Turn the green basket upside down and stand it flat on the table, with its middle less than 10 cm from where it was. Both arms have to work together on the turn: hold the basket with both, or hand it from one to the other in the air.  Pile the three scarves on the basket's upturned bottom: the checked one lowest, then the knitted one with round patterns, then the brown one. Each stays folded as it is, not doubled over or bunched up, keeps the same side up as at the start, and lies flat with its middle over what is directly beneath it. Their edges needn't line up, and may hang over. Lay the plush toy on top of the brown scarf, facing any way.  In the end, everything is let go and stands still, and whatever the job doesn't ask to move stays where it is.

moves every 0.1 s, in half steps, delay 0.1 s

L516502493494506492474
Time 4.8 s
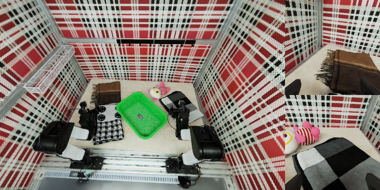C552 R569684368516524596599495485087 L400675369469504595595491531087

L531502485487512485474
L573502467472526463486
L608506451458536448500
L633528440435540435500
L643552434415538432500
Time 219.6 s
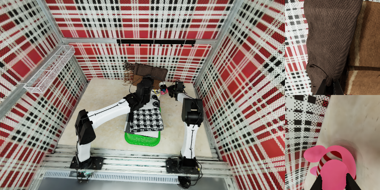C552 R560698424478560577533579448028 L510626386516505599488599497009

R530364497 L480522461511498477492
R542328496508500500490 L482534451503498484492
R554304494512498499490 L485528435499500486493
R558300487512496501490 L479512425495498486492
R554320464508494502490 L472504415489496486492
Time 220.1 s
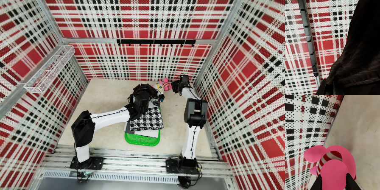C552 R568681425481562576532578445028 L509637379518505598491600497009

R551346442504492502490 L470502409483494489492
R550380408502492502490 L467522395470494495492
R547394388502492502490 L465544385456494504492
R544402374504490502490 L460572376444492510492
R542410368506490502490 L454592372435492517492
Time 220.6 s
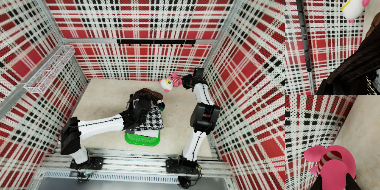C552 R583659411482561577530578445028 L507640357521521595496598479009

R540416372506490502490 L448596372435488519492
R536426372506490502490 L438598369435488521492
R523436397506488502490 L434596371441490523492
R510446413506488502490 L433596377445492524492
R492460446504486502490 L436586401455492524492
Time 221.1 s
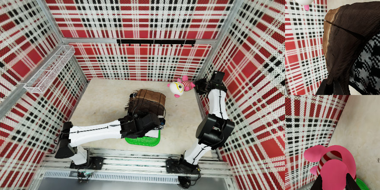C552 R596648390483560578530579446028 L505654334520555581492583445009

R481474467504488504490 L440574421465492522492
R475478479504488504490 L447562442475492519492
R479476483506490504490 L454556452481494519492
R481474485506492502490 L456550466487496521492
R481472487506492502490 L457546474489496523492
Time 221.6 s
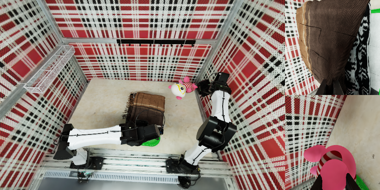C552 R595648388480561577531578446028 L502662323518568572493573432009

R481474489506494502490 L457538482493498522492
R488480493506496500490 L459534486495498522492
R494490496 L459530488497498522492
L459530488499500522492
R504504504 L460530490499500524492
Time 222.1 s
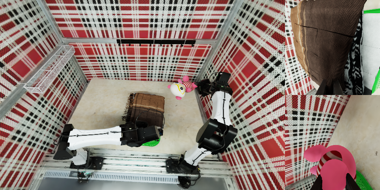C552 R593644386478558578532580449028 L502663322517569570494572431009

R504504504 L462528490499500524492
R504504504 L464520494499498520492
R502504504 L470514495501498516492
R502504504 L476510499501498512492
R502504504 L486504501502498508492
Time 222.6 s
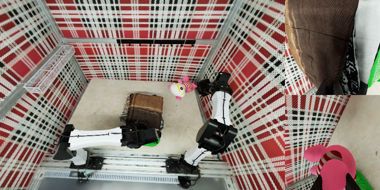C552 R593644386478558578532580449028 L498666321512572569487570430009

R504502504 L494498504
R504502502 L498496504
R502504502 L500496504
R502504502 L502496504
R502504502 L502498504
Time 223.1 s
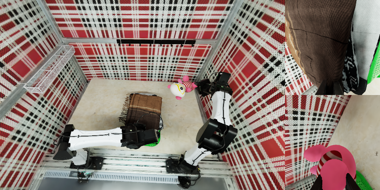C552 R593644386478558579532580450028 L497667321510571569486570430009

R502504502 L504498502
R502504500 L504498502
R502504500 L504498502
R502504500
R502504502
R502504502
L504498502500500498523
L504498502500500498523
L504496500500500498518
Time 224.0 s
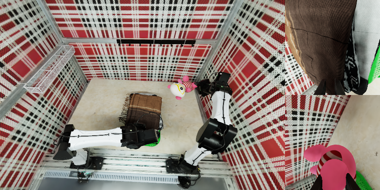C552 R593644386478558578532580449028 L496666321509571570486571431030

L504496500
L504484496
L504470492
R486496495500498500490 L497446484
R473496489 L487434477496502502500
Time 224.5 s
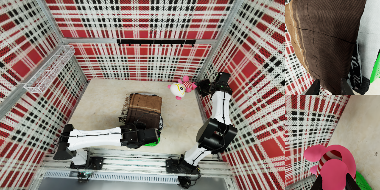C552 R593644386478558578532580449028 L497662321511570571489571431030

R435494473500494500490 L453438488492504500500
R398488458500490500490 L422446505488504501500
R367470446504488500490 L379462533486508497500
R361454442508488500490 L356472558484512493500
R363458442508492500490 L351486569494520490500
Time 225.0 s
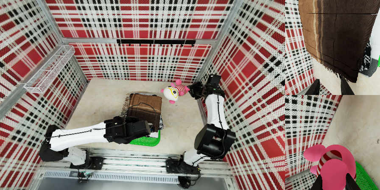C552 R574646379472561574536578450028 L481650326513572568494569428030

R369468444506494502490 L371486570503528486500
R371478446504494502490 L391488567522538489500
R376480447504496502490 L403482572536544492500
R378480449504498502490 L415476574548546500500
R380478449504498502490 L425466575558546505500
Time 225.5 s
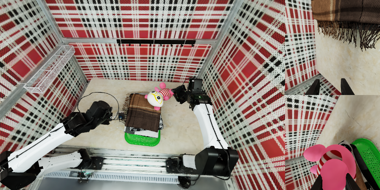C552 R544643368463560571542579455027 L445649342518563575497577436030

R398486454 L463464560554546508500
R416496462506504502490 L492464544546544508500
R453516476504508502490 L525466525532542505500
R482528491506510502490 L535474512522534501500
R500524502508512502490 L532482505514526499500
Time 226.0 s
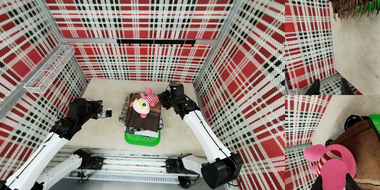C552 R525647360460562567545577456027 L436645350526548584487588454030

R504514504510510504490 L526490501510520500500
R502500504510506502521 L520494499508514498500
R504502502508506502521 L518496499506512498500
R506500500504504500518 L514498499504510498500
R506500496 L510496500502506498500
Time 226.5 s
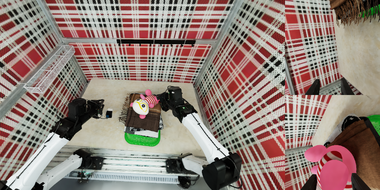C552 R525650361461559571543580457047 L439644350532545584484590458030

R511488483 L506498500
R517478471
R530464451
R541454432
R559450421
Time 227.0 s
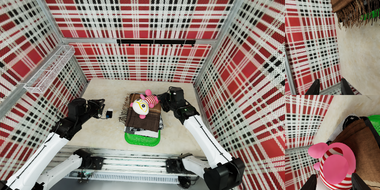C552 R527646357461557572542581458047 L439644350533544584484590460030

R572446417
R571454423
R559468429496494496500
R532490447492492496500
R510502462492490496500
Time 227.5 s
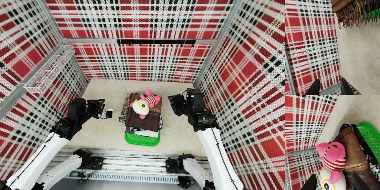C552 R543636346465556575539582458047 L439644350533544584484590460030

R497504474494490498500
R495500480496492498500
R497496484
R499494486
R499492488
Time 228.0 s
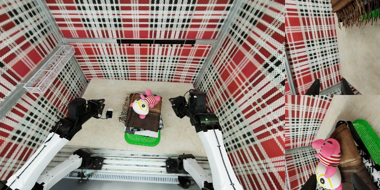C552 R542637343462559572542580456047 L439644350533544584484590459030

R502492490
R502494494
R502498496
hold
hold
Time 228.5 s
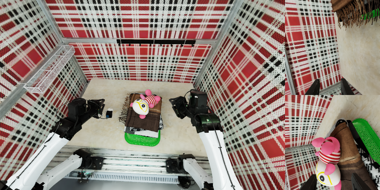C552 R542636342462559571542580457047 L439644350533544584484590459030

hold
hold
hold
hold
hold
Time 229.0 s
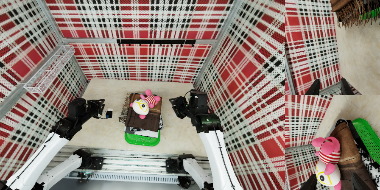C552 R542636342462559572542580457047 L439644350533544584484590459030

hold
hold
hold
hold
hold
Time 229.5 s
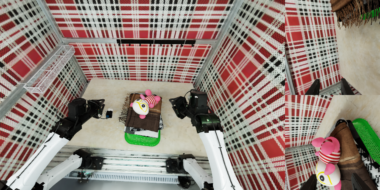C552 R542636342462559572542580457047 L439644350533544584484590459030

hold
hold
hold
hold
hold
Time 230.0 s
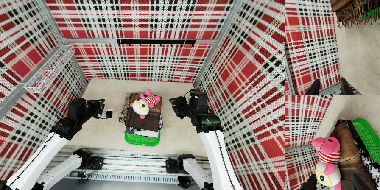C552 R542636342462559572542580457047 L439644350533544584484590459030

done
